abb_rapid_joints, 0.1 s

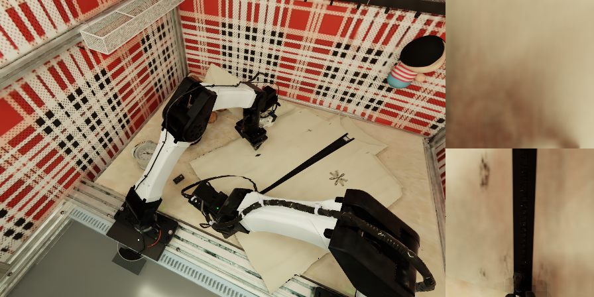R joints 81 113 72 -35 16 114, 109 89 29, 30 19 -93, -53 -78 -33, 9. L joints -24 132 106 -58 0 7, 425 110 27, 7 -5 -100, -53 -85 0, 72. Camera -116 -7 700, 55 24 -80, 40 -92 0
T_ROB_R: MoveAbsJ [81.0,112.6,71.6,-34.5,16.0,114.0], vmax, fine, tool0;
T_ROB_R: g_MoveTo 8.6;
T_ROB_L: MoveAbsJ [-24.4,132.3,105.8,-57.9,0.2,7.4], vmax, fine, tool0;
T_ROB_L: g_MoveTo 71.7;

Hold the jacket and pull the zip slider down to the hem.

T_ROB_R: MoveAbsJ [80.9,112.4,71.8,-34.3,16.6,113.8], vmax, fine, tool0;
T_ROB_R: g_MoveTo 0.0;
T_ROB_L: MoveAbsJ [-26.7,127.0,105.5,-64.1,-0.3,5.4], vmax, fine, tool0;
T_ROB_L: g_MoveTo 72.2;
